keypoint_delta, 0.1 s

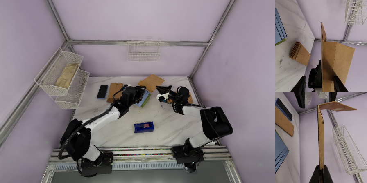R 163 632 529, -82 -3 57, 18 -96 22, 5. L 57 607 482, 58 28 76, 19 -96 20, 44. Camera 875, 2 79 61, 100 -3 0

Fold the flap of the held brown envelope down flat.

R500502500501497501499507499 L511504518498509497502489502
